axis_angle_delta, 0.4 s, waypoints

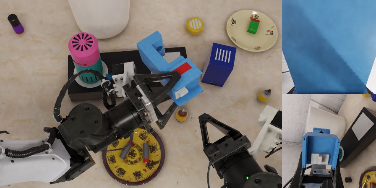R 180 -129 241, 89 39 -24, -9 -35 -93, 0. L 251 -78 230, 50 -86 13, 11 22 97, 64. Camera 3 -2 745, 41 -2 -91, -1 -100 2

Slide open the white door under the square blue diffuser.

right position: 0.1 0.7 1.8; rotation: 0.80 -0.16 -0.57 6.6
left position: -0.1 0.0 0.6; rotation: -0.39 -0.91 -0.13 2.0; gripper: 2.3
